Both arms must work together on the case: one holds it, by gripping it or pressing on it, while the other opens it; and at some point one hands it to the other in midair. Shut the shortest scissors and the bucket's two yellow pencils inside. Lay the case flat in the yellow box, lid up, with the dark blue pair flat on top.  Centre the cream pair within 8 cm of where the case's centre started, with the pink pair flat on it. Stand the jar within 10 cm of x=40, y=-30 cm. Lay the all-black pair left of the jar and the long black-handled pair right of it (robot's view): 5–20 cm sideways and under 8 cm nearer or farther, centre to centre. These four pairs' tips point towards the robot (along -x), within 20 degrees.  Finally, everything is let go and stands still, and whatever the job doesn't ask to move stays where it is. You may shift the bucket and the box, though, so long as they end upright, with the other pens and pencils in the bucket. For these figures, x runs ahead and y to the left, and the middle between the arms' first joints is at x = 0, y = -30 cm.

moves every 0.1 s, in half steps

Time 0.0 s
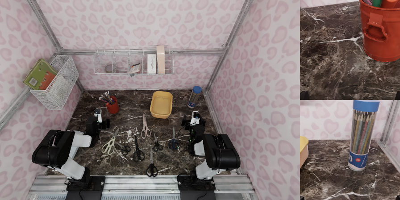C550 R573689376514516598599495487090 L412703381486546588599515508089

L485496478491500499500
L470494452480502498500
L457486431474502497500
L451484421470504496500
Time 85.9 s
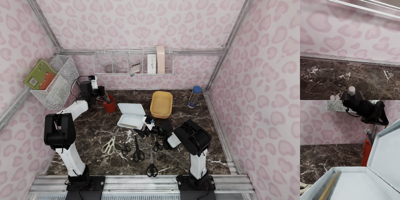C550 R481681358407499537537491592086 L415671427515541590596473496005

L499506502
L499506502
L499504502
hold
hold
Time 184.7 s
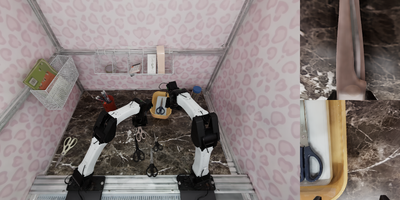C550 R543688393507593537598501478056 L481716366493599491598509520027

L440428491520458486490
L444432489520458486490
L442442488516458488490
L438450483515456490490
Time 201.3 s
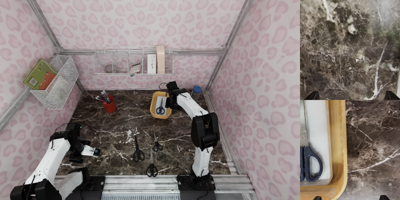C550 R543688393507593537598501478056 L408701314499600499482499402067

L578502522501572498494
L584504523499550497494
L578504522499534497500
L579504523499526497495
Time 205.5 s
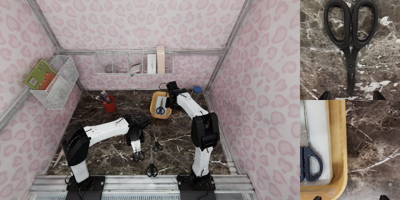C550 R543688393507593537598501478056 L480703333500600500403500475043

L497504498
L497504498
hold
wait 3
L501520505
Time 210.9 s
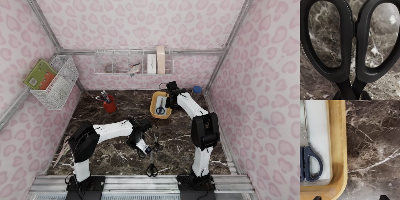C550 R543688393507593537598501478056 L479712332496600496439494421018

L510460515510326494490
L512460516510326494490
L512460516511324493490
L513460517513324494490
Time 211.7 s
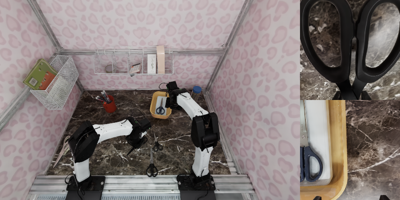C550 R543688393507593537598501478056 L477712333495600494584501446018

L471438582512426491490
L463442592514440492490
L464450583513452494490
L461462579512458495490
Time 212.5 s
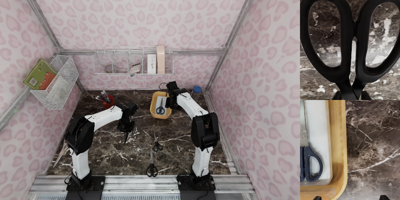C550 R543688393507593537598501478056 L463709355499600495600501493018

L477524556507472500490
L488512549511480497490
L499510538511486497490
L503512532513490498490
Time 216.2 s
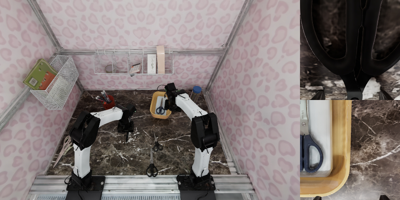C550 R540690388507594532599498486056 L460718358499600494600501504055

R468490419483468493500 L507406495507500495500
R469488418485466494500 L509420501510500494500
R468494415483464493500 L508444498507500495500
R473498420482468494500 L508460498506502497500
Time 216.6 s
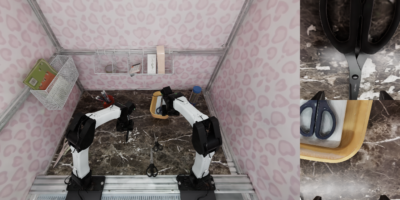C550 R536689379506596528600494500056 L460712358500600495600500505055

R470498416481466493500 L509464501506502497500
R470498411480464495500 L511464502507502495500
R475498419481468496500 L510464503507502495500
R471496414481466496500 L510466503507502495500
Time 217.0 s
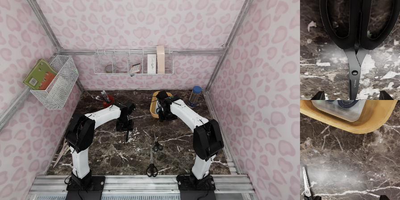C550 R530689368505598521598492518056 L460711357500600495600500504055

R470496411481464496500 L508472507506502497500
R475498416483468497500 L504486505
R475498412480466498500
R474498409479464500500 L498504499
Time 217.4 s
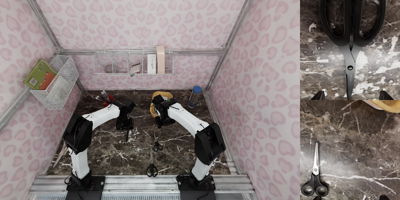C550 R524689356503599514593492536056 L461707358502600498600498504055

R478500418480468498500 L498504499
R475500412479464500500 L498504499
R475500407479462500500 L500504500
R480498415481468501500 L500504500
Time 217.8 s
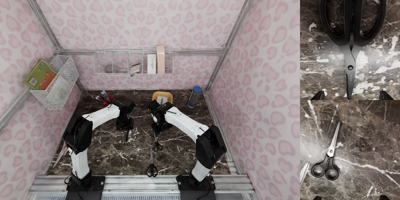C550 R520689348502600509586494550056 L461707358502600498600498504055

R481496417481470501500 L500504500
R481496420481470501500
R490500437485430498500
R501500454489392496500
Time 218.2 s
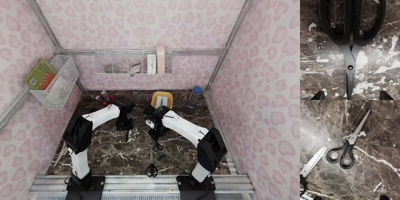C550 R515689338500600503571498570056 L461707358502600498600498504055

R507498472493362496500
R509498477495346497500
R509498477495336497500
R509498477495330497500
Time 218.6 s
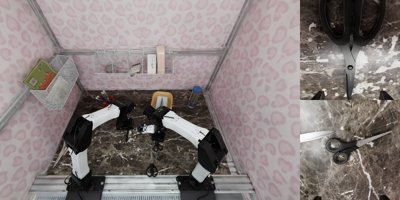C550 R515689337500600502508498600056 L461707358502600498600498504055

R508498479495328497500
R508498479495328497500
R508498479495328497500
R509498480495328497500
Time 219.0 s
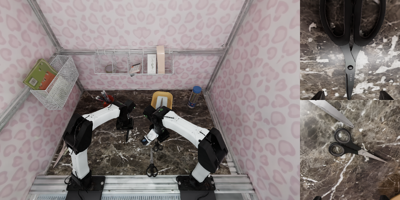C550 R515689337500600503441498581056 L461707358502600498600498504055

R500510461495364497500
R490522441495402497500
R480534419494430499493
R473536415496446500493
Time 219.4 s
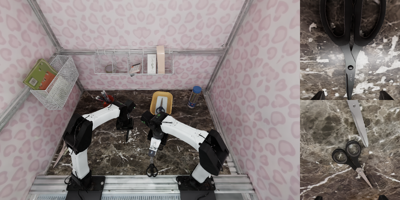C550 R512693329501600502405501532052 L461707358502600498600498504055

R476530429496462500500
R478528434496468502495
R481526441496472502495
R486526441497476501500
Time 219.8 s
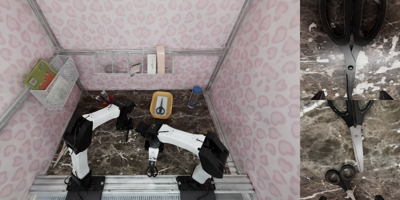C550 R508698320501600502401501515046 L461707358502600498600499504055

R488522449496478500500
R495514465496486500500
R499510469496490500500
R502512469496490500500
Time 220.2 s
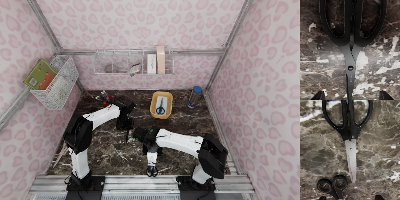C550 R505700316499600502400499507046 L461707358502600498600499504056

R504514465495488497500
R506512466495490497500
R505510468495490497500
R506512469495490497500
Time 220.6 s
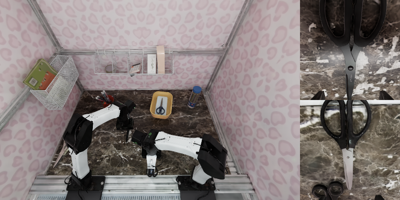C550 R504701313499600503400499503046 L461707358502600498600499504056

R506512469495490497500
R508510474493494496500
R510508478493496496500
R513506482493496496500
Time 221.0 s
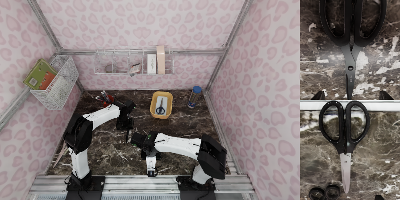C550 R503702312498600503400498500046 L461707358502600498600499504056

R514506483493496496500
R514506483494496494500
R515506481494498494500
R514504483493498496500
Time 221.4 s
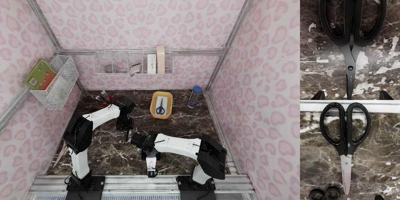C550 R503703311499600502400499500046 L461707358502600498600499504056

R512502486495498497500
R509500492
R505496496
R504496498
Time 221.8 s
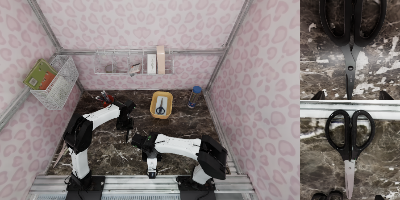C550 R504703310500600500400500499046 L461707358502600498600499504056

hold
hold
hold
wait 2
R499520502
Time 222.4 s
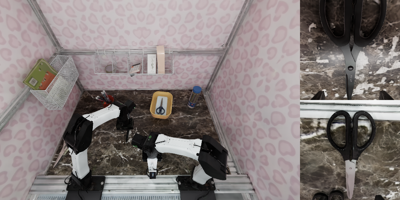C550 R505703309500600500400500499046 L461707358502600498600499504056

R498540503500502500500
R494558506
R488564509
R484560512
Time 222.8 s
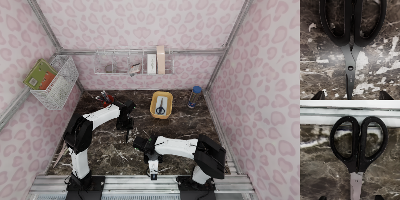C550 R506709309502600499400502499046 L461707358502600498600499504056

R481552512
R481542512502504504500
R484538512
R487534511
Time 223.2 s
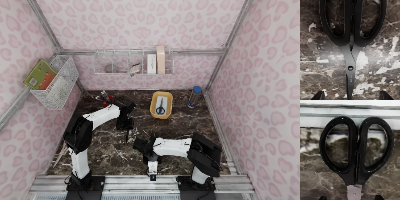C550 R506715309501600499400501499046 L461707358502600498600499504056

R490528510
R491526508
R493526508
R494530506
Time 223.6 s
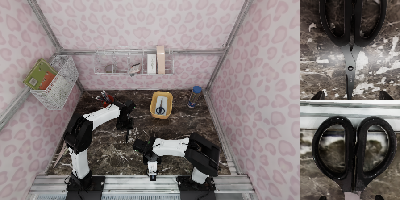C550 R505717309501600500400500499046 L461707358502600498600499504056

R496530507
R493524508
R493518508
R493514508
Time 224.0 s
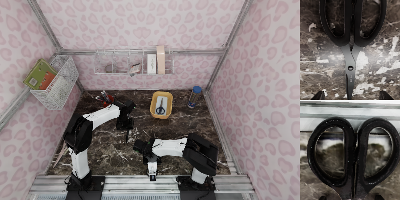C550 R505719309500600500400500499046 L461707358502600498600499504056

R496514507
R496514507
R497514505
R499510506500504500460
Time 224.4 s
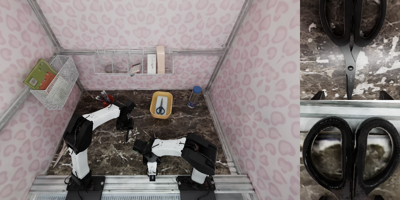C550 R504720310500600500400500499035 L461707358502600498600499504056

R497506505502502501460
R503506502501502498476
R502506501501502498484
R502506501501502498484
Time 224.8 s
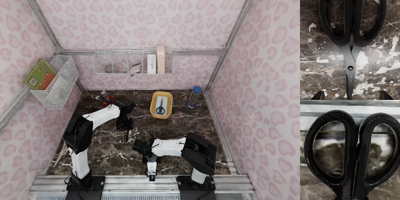C550 R504720310500600500400500499016 L461707358502600498600499504056

R503506502501502498484
R502506504
R503506502
R502506501
R502506501
R503506502
R502506504
R502506504
R503506502
R502478501
R502448501
R503430502
R500414504
R500418504
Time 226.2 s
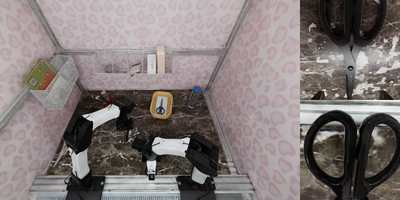C550 R504713310500600500400500499016 L461707358502600498600499504056

R504430500
R507440500
R507442500
R503450502502548501490
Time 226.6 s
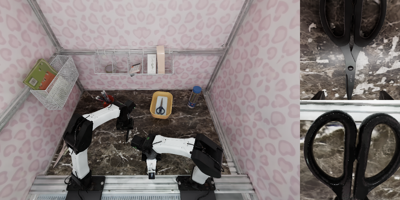C550 R504708310502600499400502501016 L461707358502600498600499504056

R503460502502596504490
R502470504502634504490
R501472503502652504490
R499474502502662504490
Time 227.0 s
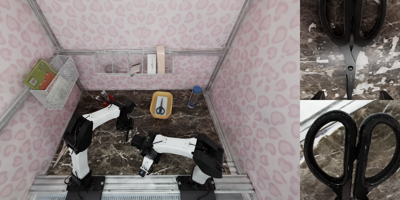C550 R505706310503600499417503556016 L461707358502600498600499504056

R496474502502666504490
R495474504504670505490
R494474503504672505490
R493474505504672505490
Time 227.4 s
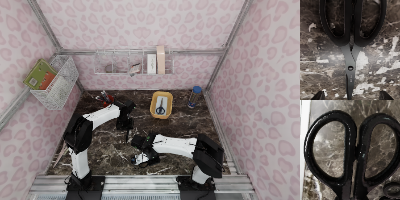C550 R505706309504600498483503599016 L461707358502600498600499504056

R490474506506672506490
R490474506506672506490
R487474506506672506490
R501466531505634507490
